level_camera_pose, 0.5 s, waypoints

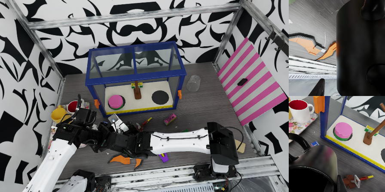R -126 700 297, -37 56 74, 80 -20 56, 7. L -168 718 236, 49 86 15, 54 -44 72, 38. Camera 889, -2 83 56, 100 3 0
R469675324463556574580480556007 L458679309549586515554456572038

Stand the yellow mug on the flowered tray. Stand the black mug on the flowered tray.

R468674324461555574580481556000 L457680311545587518554457572038
